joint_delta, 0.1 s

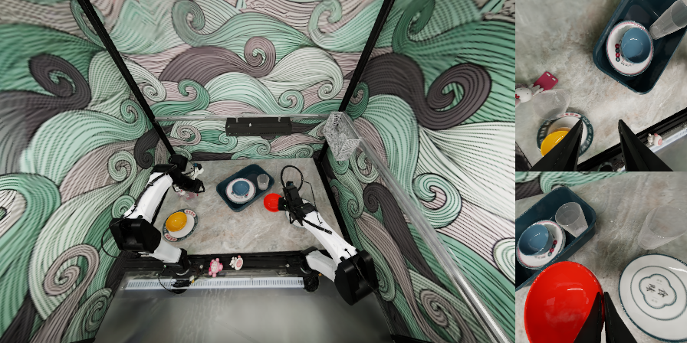R joints 21 62 42 -29 6 22, 285 -209 148, 64 13 -76, 0 -99 -17, 6. L joints -2 90 87 -71 14 12, 328 245 214, 25 -27 -93, -32 -93 18, 50. Camera -135 -70 894, 65 0 -76, -1 -100 -1

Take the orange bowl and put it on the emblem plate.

R384472456507398376494 L505504495488513523501
